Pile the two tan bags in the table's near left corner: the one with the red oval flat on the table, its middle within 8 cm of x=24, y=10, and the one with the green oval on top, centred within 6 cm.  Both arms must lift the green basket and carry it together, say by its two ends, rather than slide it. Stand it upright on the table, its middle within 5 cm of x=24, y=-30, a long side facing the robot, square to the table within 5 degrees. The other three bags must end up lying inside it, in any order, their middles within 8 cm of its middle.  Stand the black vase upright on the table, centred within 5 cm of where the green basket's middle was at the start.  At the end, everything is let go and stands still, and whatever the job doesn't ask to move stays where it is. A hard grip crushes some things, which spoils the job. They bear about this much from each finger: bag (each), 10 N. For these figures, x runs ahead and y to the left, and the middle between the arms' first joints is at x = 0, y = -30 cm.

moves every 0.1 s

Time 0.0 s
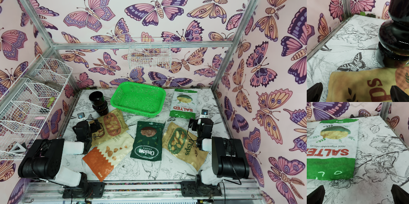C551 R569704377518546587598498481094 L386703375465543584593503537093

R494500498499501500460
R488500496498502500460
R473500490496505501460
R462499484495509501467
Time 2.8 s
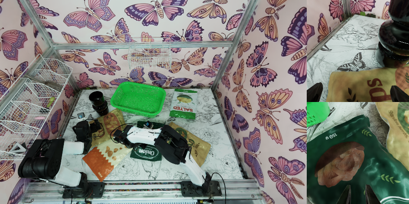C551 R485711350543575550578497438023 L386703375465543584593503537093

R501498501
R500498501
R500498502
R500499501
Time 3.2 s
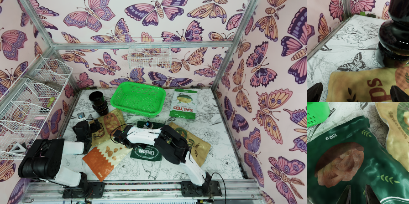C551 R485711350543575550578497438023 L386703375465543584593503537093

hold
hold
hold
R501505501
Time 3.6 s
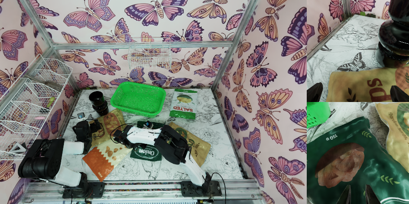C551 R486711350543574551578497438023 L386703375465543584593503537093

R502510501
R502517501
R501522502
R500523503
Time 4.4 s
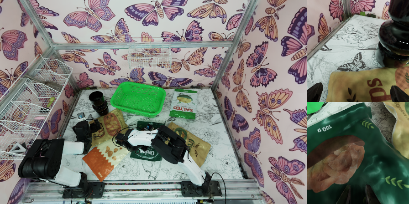C551 R486719350543575551579497439023 L386703375465543584593503537093

R500510502
R501507502
R501507501
R502507501
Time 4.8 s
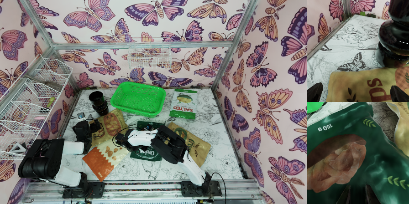C551 R486720350542575552579498439023 L386703375465543584593503537093

R502506501
R502506501
R501504501
R501502501
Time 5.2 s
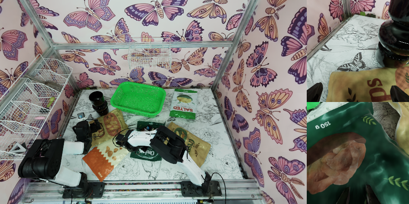C551 R486722350543575551579497439023 L386703375465543584593503537093

hold
hold
hold
R501500501500500500485 L503500499497503499460
R501501500500500500485 L506501498493507498460
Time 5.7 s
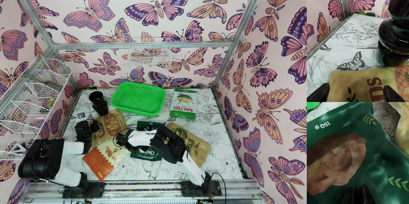C551 R486722351543575551579497439011 L387704374467545583593503536064

R500500500500500500494 L515501495483517496460
L522499493476525494467
R500498500 L533501490464535494478
R500498499 L542511482454544495494
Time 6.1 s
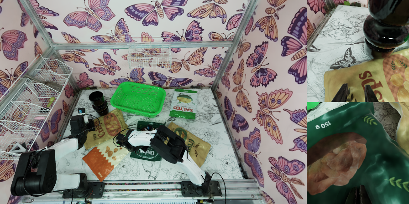C551 R486722351543575551579497439007 L391699376486560578599505514022

R499493498 L548522472445548499500
R499488497 L550529461441550503500
R498472495 L546535454443546507500
R498456492 L541532451448542510500
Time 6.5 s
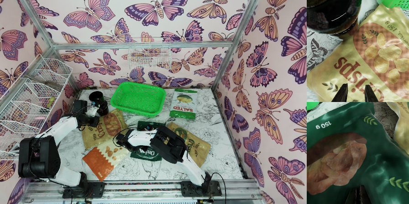C551 R487721350544574551579495439007 L404703374509590542595505468022

R497442492 L527528456461531509500
R496432491502500503500 L514522464473521507500
R497439492502500503500 L503514473484512505500
R500451492 L498506484491506503500
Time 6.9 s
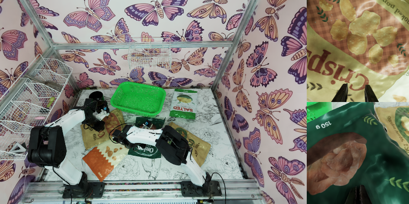C551 R485706350543574552579497439007 L411710365510598515585500448022

R503468493 L498501492495503502500
R503479494 L499500495496502501500
R501483495 L499500496497502501500
R498483496501501503500 L499499497497502501500
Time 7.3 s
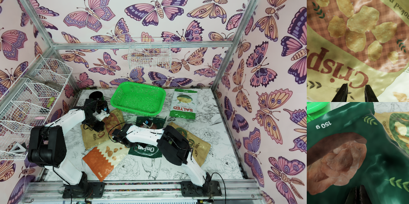C551 R486704349545574551579494439007 L410710364509599514584500446022

R497483496501501504500 L499500497
R497483497502501504500 L500500498
R497486497501501504500
R498489498501500503500
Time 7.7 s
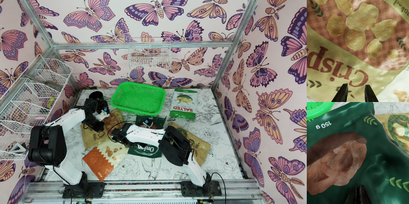C551 R486701348543574552579496439007 L410710364509599512584499445022

R499494499
hold
R500502499
R500503499
R500503499
R500503499
R500503499
R500503499
R500502499
R500502499
R500502500
R498496502500498499500 L502506500
R496490505501495499500 L504512500500500499500
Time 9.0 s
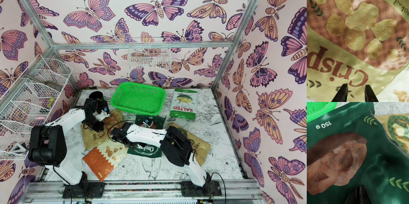C551 R485699348543574552579497439007 L410710364508599511584499445022

R491476511503490498500 L504520499
R485462517505485497500 L505527498
R481456534506477498500 L504529496
R482455548507471499500 L504526497
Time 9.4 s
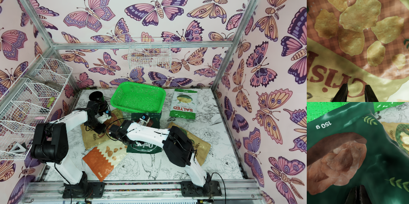C551 R481692352535574558587497452007 L411717363509599510583498445022

R483465565505464499500 L503520499
R485476580504461499500 L503517500
R481489587502457498500 L502512499
R474496587500454500500 L502509498
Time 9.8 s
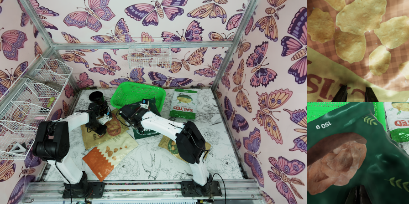C551 R482687374515575565598496482007 L411721364509599511583499445022

R468499585500452501500 L502506497
R466502585500451502500 L502506496
R463508585500450502500 L502506495
R463512584500450502500 L502506494
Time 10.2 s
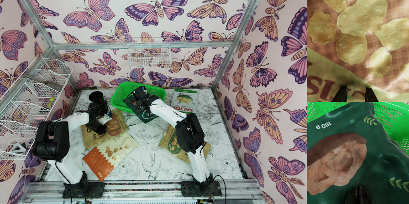C551 R479689400489578561598497521007 L411721364509599512583499445022

R465520577501452502500 L502505495
R467526569501453502500 L502503497
R471540546501461501500
R475550528501469501500
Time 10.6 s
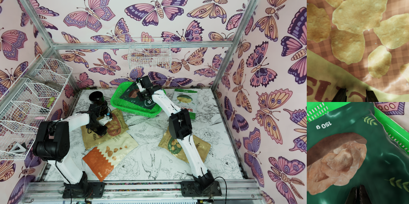C551 R473697423467578554584498555007 L411722363509599511584499445022

R479561510501477501500
R477561509504483503500
R481547512506488505500
R484535515508492506500
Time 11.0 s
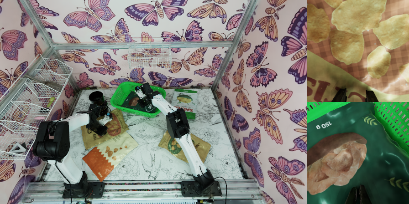C551 R470715422461580545575499566007 L412722363509599511584498445022

R487519515508494506500
R489507514507496506500
R490502513506497505500
R492504511505497504500
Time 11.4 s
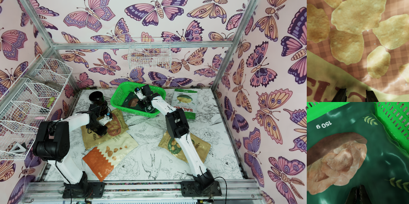C551 R469718423459579546574499567007 L412722363509599511584498445022

R493505511505497504500
R493505511505497504500
R494504509504498504500
R495501506503498503500
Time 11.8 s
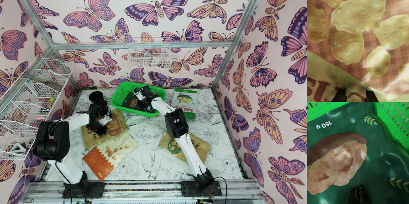C551 R467720424456577547572499569007 L412722363509599511584498445022

R497497505502499502500
R499495503
R500496503
R501498502
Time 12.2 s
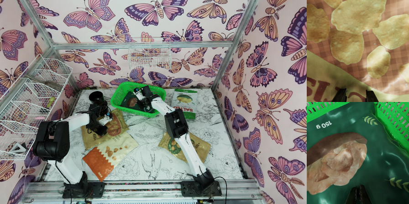C551 R466719425455575548571499570007 L412722363509599511584498445022

R502498501
R502500500
R502501499
R502501499
R502501499
R501501499
R501501499
R501501499
R501501499
hold
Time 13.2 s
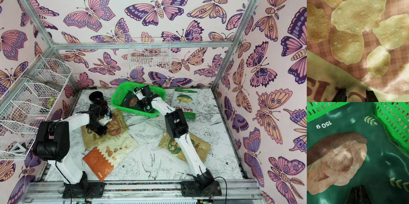C551 R466719425455575548572499570007 L412722363509599511584498445022

hold
hold
hold
hold
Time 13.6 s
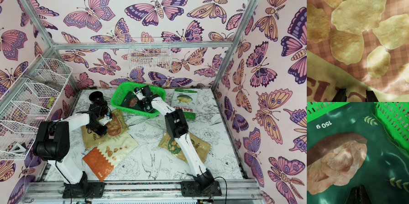C551 R467719425455575548572499570007 L412722363509599511584498445022

R500499501500500500516 L500500500500500499485
R500499501500500500516 L500501500500500499485
R500493500500500500509 L500500500500500499493
R501491499
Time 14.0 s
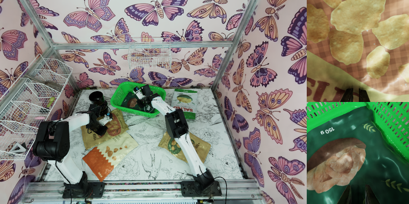C551 R466717425455575548572499570022 L412722363509599511584498445006

R500472495500499500500
R499453493500497500500 L500499500
R496433484501492501500 L500496493
R492414476503487502500 L501493486
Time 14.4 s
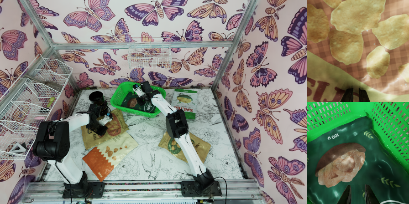C551 R466708424454575546570499571022 L412722363510599512584498445006

R488417460502481502500 L499482469500497500500
R485419449502476502500 L497472453500494500500
R479434434501472501500 L491460448501485500500
R472449422500469500500 L485455451501476501500
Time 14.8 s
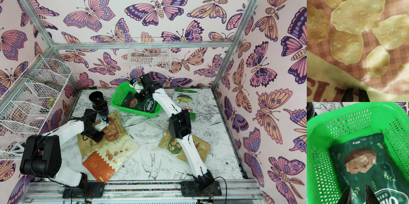C551 R463689413445574538555499583022 L411714349510599512587497450006

R467471412499468498500 L476458461499464501500
R466486409498469497500 L468463468497454502500
R468498411498471496500 L463467475496447502500
R470501415499472497500 L461466482496444503500
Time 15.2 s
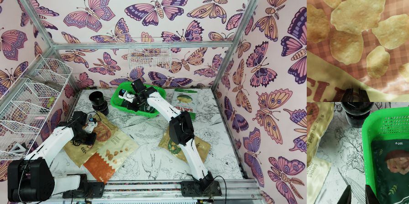C551 R452688387441579517529501596022 L403704339506599513599495490006

R472504418501473498500 L461462493499445504500
R473504420502474499500 L461462499501446504500
R471507424503475501500 L469469500501457504500
R469509427503475502500 L475476499501466504500
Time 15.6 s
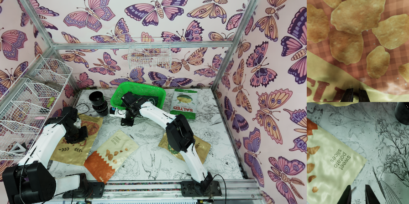C551 R444696362444583500503503600022 L394694340499599514593496536006

R470515430503476504500 L484485498500479504500
R471520432503477504500 L488490498500487504500
R474520439503479505500 L490492500500492504500
R475517447503481506500 L491491502501495504500
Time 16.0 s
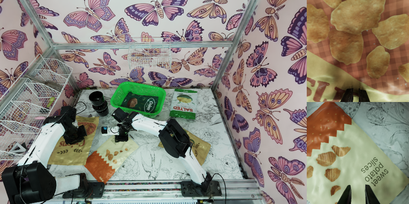C551 R435707341447584488481503598022 L392694339498599511588497547006

R481512463503486507500 L491491503502496504500
R487512476501490505500 L490490504503496505500
R494508486500494504500 L492492503502497504500
R496504491500496503500 L494494502502498503500
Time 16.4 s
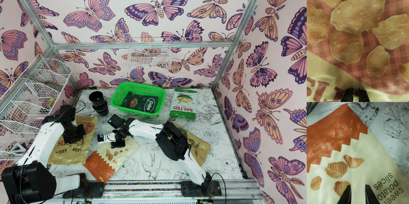C551 R431710334444582486473499596022 L390692339494599512587499549006

R499505492499497502500 L497497501
R501505492499497501500
R502505492498497500500
R502505491498497500500
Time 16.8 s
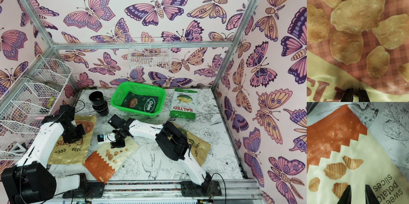C551 R431710334444581485472498596022 L390691340493599513586500550006

R502503493
R502503494
R500500496
R499499498
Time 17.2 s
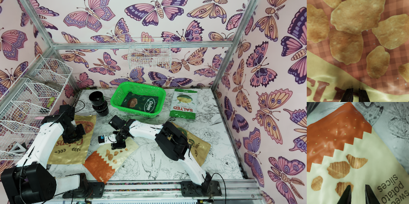C551 R432711333444581483471500596022 L390691340493599513586500550006

R499497499
R499498499
R499498499
R499498500
R499498500
R500498501
R500498501
R500498501
R500498501
R500493497500499500500
R501488494500497500500
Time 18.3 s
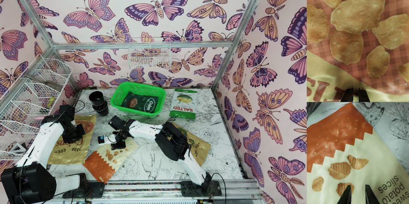C551 R431711332444581483470500595022 L390691340493599513586500550006

R503487488500495500500
R504486483500493500500
R503497487501494500500
R503508491501496501500
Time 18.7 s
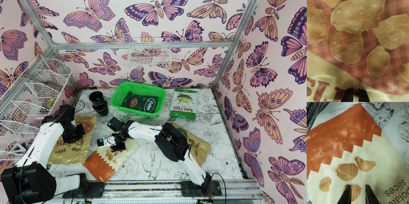C551 R432712329446582480465500594022 L390691339493599513586500550006

R504517496
R502520499
R498517501
R497518502
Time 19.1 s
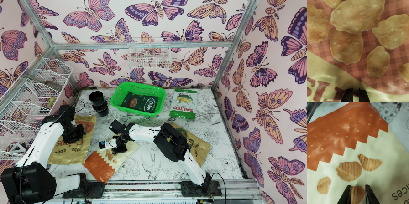C551 R432716328445581480464499593022 L390691339493599513587500550006

R499521501
R501523500
R502520499
R502515500
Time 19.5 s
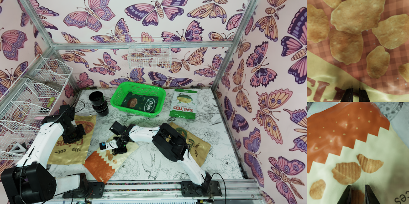C551 R432719328445581480464498593022 L390691339493599513587500550006

R502512500
R502511500
R503511499
R503511499
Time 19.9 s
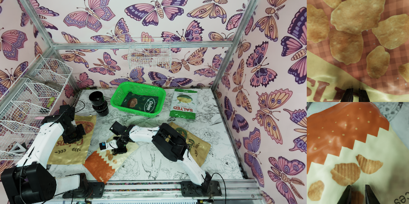C551 R432720328444581480464498593022 L390691339493599513587500550006

R503510499
R503507500
R502504500
hold
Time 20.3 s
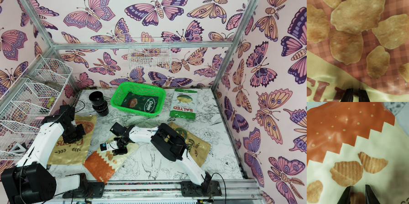C551 R432722327446581479464499593022 L390691339493599513587500550006

hold
hold
R500500500500500500486
R500500500500500500486
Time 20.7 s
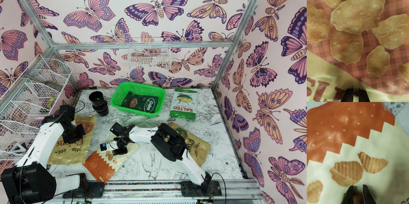C551 R432722327446581479464499593011 L390691339493599513587500550006

R500500500500500500493
R500499500
hold
R500498500
R499495504
R498492508
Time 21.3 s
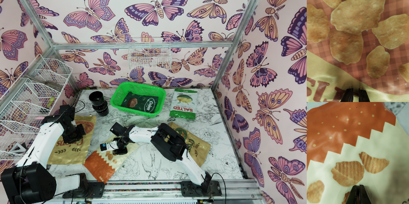C551 R432722327446581479463499593006 L390691339493599513587500550006

R496481513
R494470519
R495468518
R499473512
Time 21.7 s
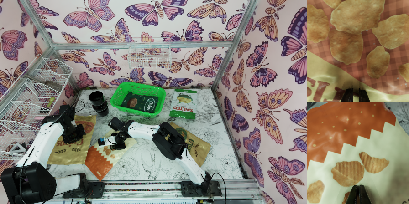C551 R429715333444580481464497593006 L390691339493599513587500550006

R503487504498500497500
R505494499498499497500
R503496500
R502496500
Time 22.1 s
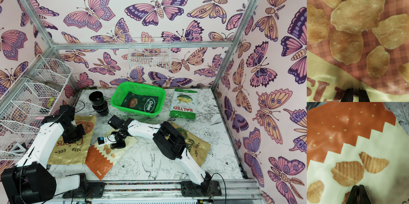C551 R430713333445581479463499593006 L390691339493599513587500550006

R500496502
R500495502
R499495502
R500497502
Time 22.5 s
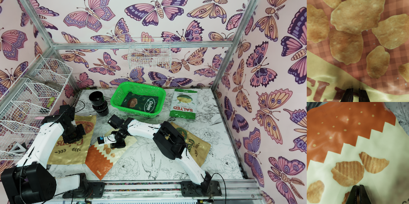C551 R430712333446581479463499593006 L390691339493599513587500550006

R500498501
hold
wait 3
R506497500
R513495501
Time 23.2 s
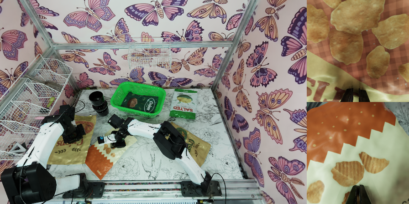C551 R431713333446581479463500593006 L390691339493599513587500550006

R530486506500504498500
R546475510501506497500
R553455525504513496500
R553443537506518494500
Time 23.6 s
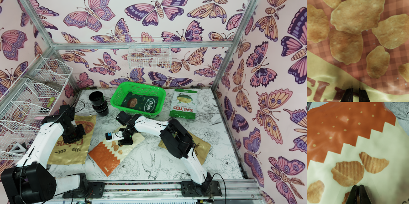C551 R444708338448583482471503596006 L390691339493599513587500550006

R548445549507523490500
R546454553504527486500
R540462559502530487500 L500507500
R539469562500532488500 L500514500
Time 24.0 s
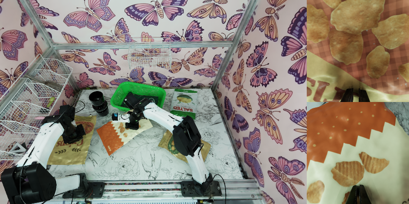C551 R454689358450586500495497600006 L390693339493599512587500550006

R535484566498533492500 L500535500
R531497568496534495500 L499550503
R526505569496534499500 L499560507
R519504572499533504500 L497562513504500501500
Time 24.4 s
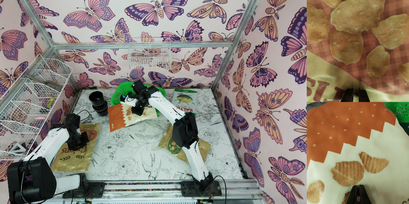C551 R463686381453587514527499596006 L391709334494600506587502550006

R514504574502532508500 L496547517506500501500
R510504578505532510500 L496533519507500501500
R506511579507531510500 L496514520508500501500
R504517578508530509500 L496506517507500501500
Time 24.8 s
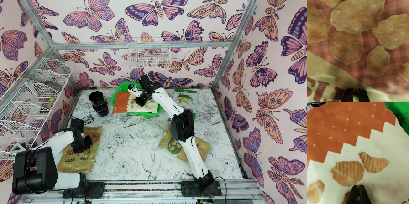C551 R467690404452582530554501584006 L391719337494599510586501550006

R502529561506524505500 L497503510504500501500
R502538548504520501500 L498503505
R501546534503515499500 L498503503
R501549528502512498500 L498503502
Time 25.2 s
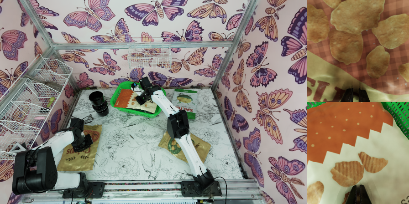C551 R466701416454581537566503575007 L390719339493599512586500550006

R504546522503510496500 L499503501
R505545515501508496500 L499502500
R505525511502506498500
R502506511504505499500
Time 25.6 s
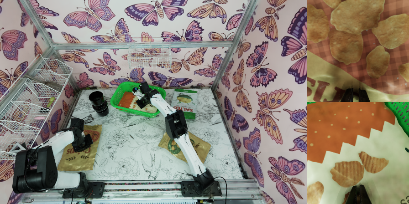C551 R468714418459583538569502572007 L390720339493599512586500550006

R501500510504504500500
R502500508504504500500
R502500509504504500500
R502501508504504499500
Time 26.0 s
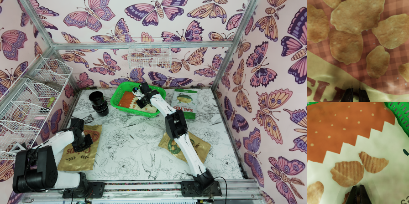C551 R467714419459582539570501572007 L390720339493599512586500550006

R502498506503504499500
R502499504502503499500
R501499502
hold
